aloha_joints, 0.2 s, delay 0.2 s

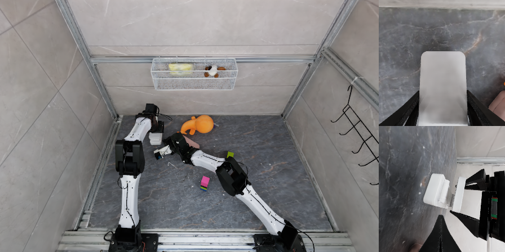R joints 47 159 127 10 -1 -90, 506 223 46, 64 67 -38, 26 28 93, 0. L joints -3 139 121 -46 -3 -4, 579 282 59, 44 2 -90, 4 -100 0, 66. Camera -107 66 901, 65 1 -76, 1 -100 -1
[-0.058, 2.422, 2.105, -0.805, -0.044, -0.078, 0.70, 0.816, 2.775, 2.213, 0.175, -0.009, -1.569, 0.00]

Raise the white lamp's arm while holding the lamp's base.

[-0.061, 2.416, 2.099, -0.807, -0.041, -0.075, 0.59, 0.816, 2.775, 2.213, 0.175, -0.009, -1.569, 0.00]
